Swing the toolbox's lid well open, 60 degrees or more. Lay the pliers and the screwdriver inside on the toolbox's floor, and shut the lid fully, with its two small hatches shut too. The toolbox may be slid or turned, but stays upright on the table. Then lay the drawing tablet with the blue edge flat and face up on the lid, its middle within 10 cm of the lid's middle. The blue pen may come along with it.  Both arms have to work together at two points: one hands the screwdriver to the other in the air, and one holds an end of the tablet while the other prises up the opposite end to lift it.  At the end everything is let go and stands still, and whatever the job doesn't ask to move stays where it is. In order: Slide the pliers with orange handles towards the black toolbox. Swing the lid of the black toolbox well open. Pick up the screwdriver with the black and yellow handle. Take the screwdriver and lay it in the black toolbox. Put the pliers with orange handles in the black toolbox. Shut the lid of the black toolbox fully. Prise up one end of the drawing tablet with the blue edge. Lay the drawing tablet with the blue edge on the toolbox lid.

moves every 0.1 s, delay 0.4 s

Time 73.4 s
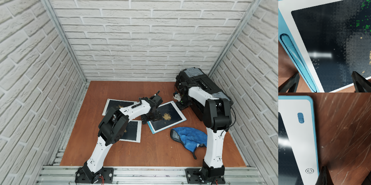C550 R585699372507600502593493536000 L525696347522597504596478519091

R500504502 L497506498
R500504502 L497506498
R500504502 L497505499
R500504502 L498505498
R499501502 L498504498
R499498502 L498502498498500502500
R499498502 L499501498
R499499502 L499499498498499502500
R499499502 L501498499
R499498502 L503497500
R499498502 L506497501
R499499502 L509496502
R499499502 L512496504
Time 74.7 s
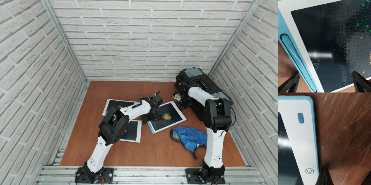C550 R585699372507600502593493536000 L525696347521598504596478519091

R499499502 L514495505
L515495505
R500499495 L514494504
R501499495497500500500 L516493505501500497500
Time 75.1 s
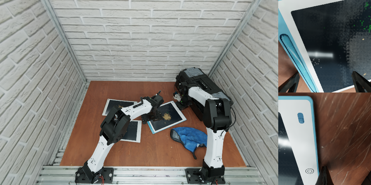C550 R585699373507600504593492536000 L526696347518598503596482520091

R501499495 L517493505501501496500
R501499496 L518492506501501496500
R500500496 L519491507502501495500
R500500496 L519491507502501494500
